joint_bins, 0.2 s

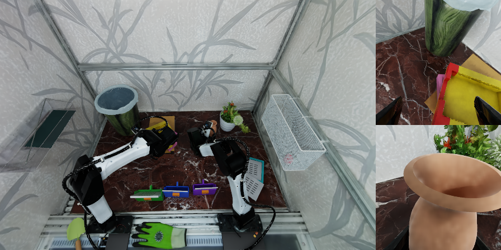R joints 28 123 66 21 59 28, 490 -209 87, 77 -56 -30, -57 -82 6, 64. L joints -44 101 84 -63 -57 -93, 351 163 215, 65 55 -52, 72 -66 21, 90. Camera -116 -58 893, 64 -1 -77, -1 -100 0

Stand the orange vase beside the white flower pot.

126 135 135 134 123 123 140 128 128 128 128 128 128 255
